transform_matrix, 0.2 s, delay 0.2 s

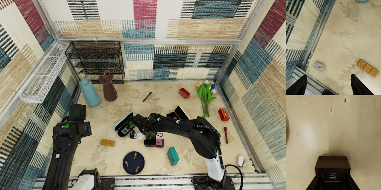R 221 15 27, 1 1 -100, 100 -8 1, 41. L 205 383 207, 35 42 -84, 40 -87 -28, 71. Camera -108 54 875, 63 0 -77, -1 -100 -1
right matrix: 0.080 0.997 0.012 0.221 0.997 -0.080 0.009 0.015 0.010 0.011 -1.000 0.027; gripper: 0.041
left matrix: 0.848 0.401 0.345 0.205 0.240 -0.873 0.425 0.383 0.472 -0.277 -0.837 0.207; gripper: 0.071

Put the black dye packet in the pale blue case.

right matrix: 0.080 0.997 -0.001 0.222 0.997 -0.080 -0.009 0.014 -0.009 0.000 -1.000 0.022; gripper: 0.040
left matrix: 0.848 0.402 0.346 0.205 0.240 -0.873 0.424 0.383 0.472 -0.277 -0.837 0.207; gripper: 0.072
